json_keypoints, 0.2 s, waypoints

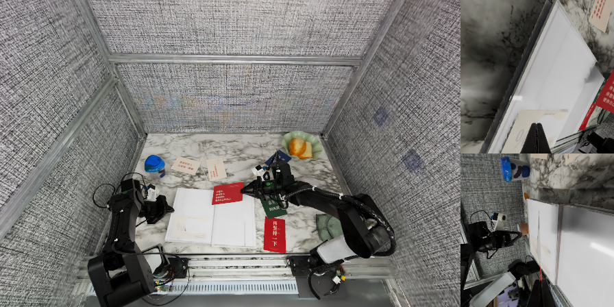R 260 -23 139, 8 92 -39, -4 -39 -92, 1. L 194 282 100, 30 -51 -81, 37 -72 59, 0. Camera -141 52 868, 64 -2 -77, -2 -100 2
{"right": {"points": [250.9, -132.6, 186.4, 260.6, -18.6, 148.7, 259.7, -26.6, 129.7]}, "left": {"points": [158.0, 342.7, 197.1, 197.7, 274.7, 106.0, 190.3, 289.0, 94.2]}}

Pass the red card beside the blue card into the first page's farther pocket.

{"right": {"points": [246.3, -127.5, 173.1, 256.0, -14.4, 133.2, 255.1, -22.5, 115.0]}, "left": {"points": [152.9, 342.3, 158.5, 188.6, 272.9, 66.8, 181.2, 287.3, 55.2]}}
